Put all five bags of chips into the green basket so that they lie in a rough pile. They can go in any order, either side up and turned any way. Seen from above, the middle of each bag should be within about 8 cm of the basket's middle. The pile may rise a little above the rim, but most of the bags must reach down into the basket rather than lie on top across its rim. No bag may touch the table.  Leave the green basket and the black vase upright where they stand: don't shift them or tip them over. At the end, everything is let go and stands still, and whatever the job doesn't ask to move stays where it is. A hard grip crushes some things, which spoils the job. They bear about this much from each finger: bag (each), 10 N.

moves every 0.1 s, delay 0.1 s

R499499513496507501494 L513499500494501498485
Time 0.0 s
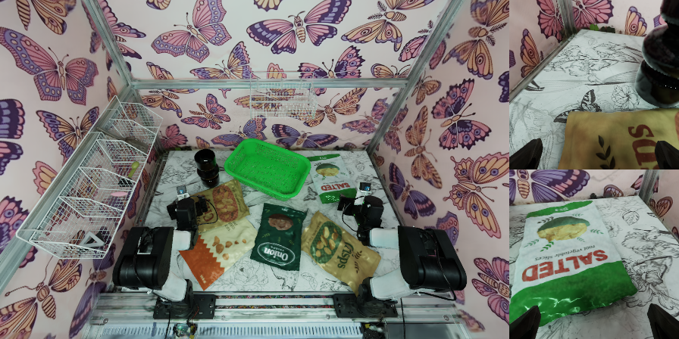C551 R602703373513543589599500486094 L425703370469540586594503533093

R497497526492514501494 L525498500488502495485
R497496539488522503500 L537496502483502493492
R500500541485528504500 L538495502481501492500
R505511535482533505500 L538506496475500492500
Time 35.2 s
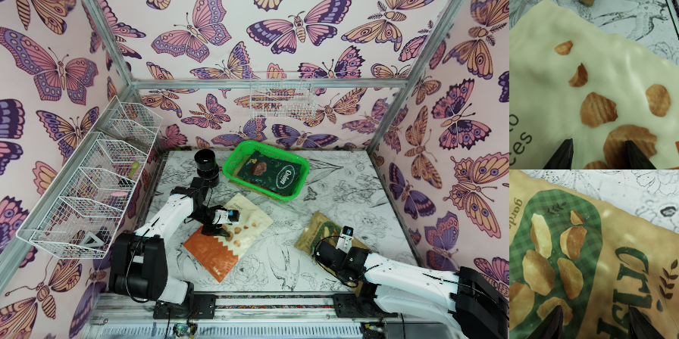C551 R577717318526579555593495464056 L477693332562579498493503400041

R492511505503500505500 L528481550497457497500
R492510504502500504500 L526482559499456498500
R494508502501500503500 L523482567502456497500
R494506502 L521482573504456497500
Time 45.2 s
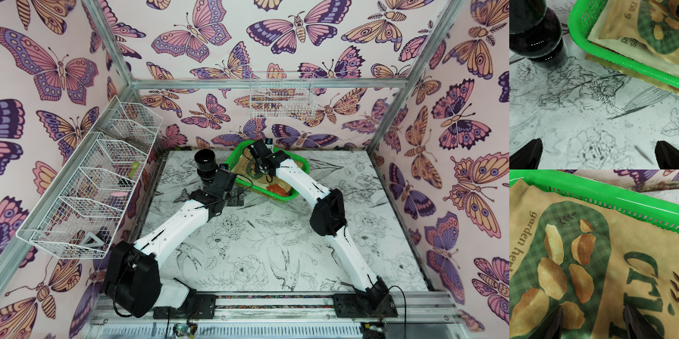C551 R511694409504576565600502491051 L470683364503576565600500496093

R499510503
R499510503
R499508504
R498504504
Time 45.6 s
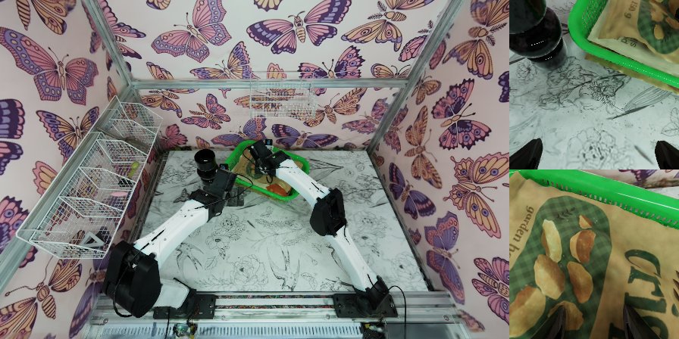C551 R511695409504577564600501492051 L470683364503576565600500496093

R498503503
R498503501
R499502500
hold
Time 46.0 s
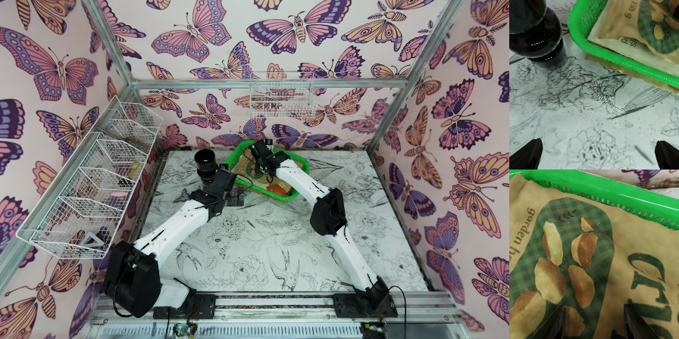C551 R511696410503577564600503493051 L470683364503576565600500496093

hold
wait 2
R500494500
R500488500
R500477495
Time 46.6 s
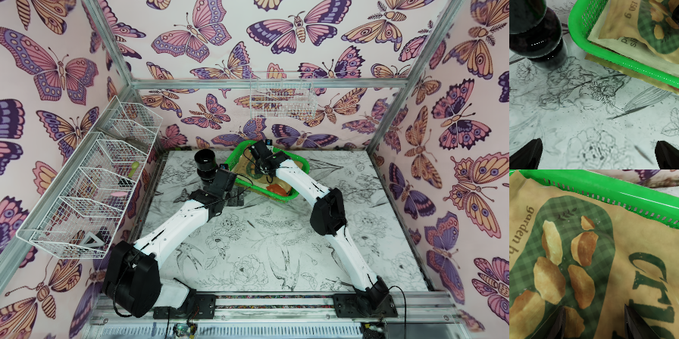C551 R510695410502576565600503493051 L470683364503576565600500496093

R501470488
R509471479
R517475474498499498500
R533477470499497498500
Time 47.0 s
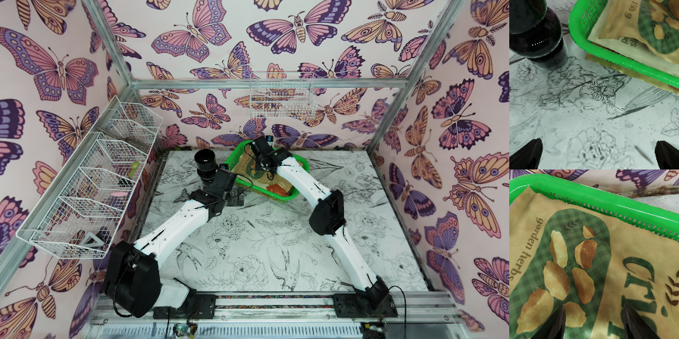C551 R514694406505579561600498493051 L470683364503576565600500496093

R540461477505495503500
R551455481509493506540
R560455486512492507540
R557463486511491506524
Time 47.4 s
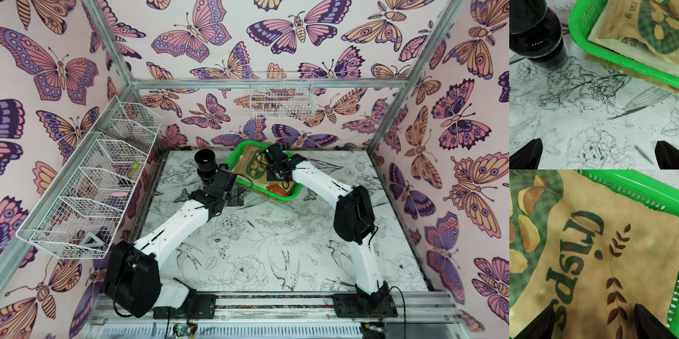C551 R529692395505582558600496498080 L470683364503576565600500496093

R548469484510490505500
R531473487509490505500
R522477488508492504500
R508478495507494503500
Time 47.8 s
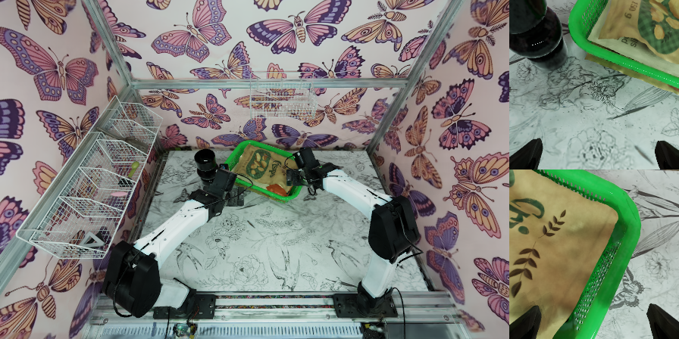C551 R548688387499579561600498504093 L470683364503576565600500496093

R501480500506496503500
R496481502505497503500
R497483501504498503500
R499484501504499503500
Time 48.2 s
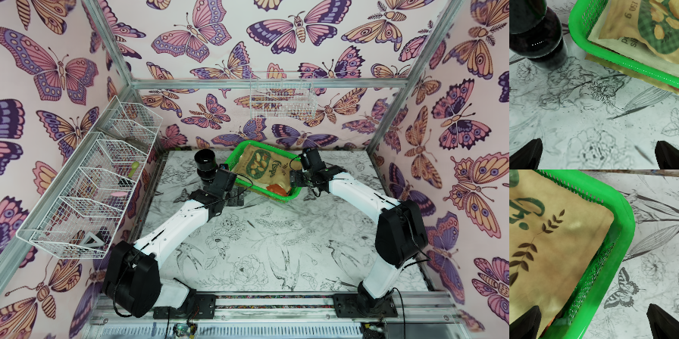C551 R549687387497578562600498507093 L470683364503576565600500496093

R499483501504499502500
R500485501504500502500
R500488500503500502500
R500493501
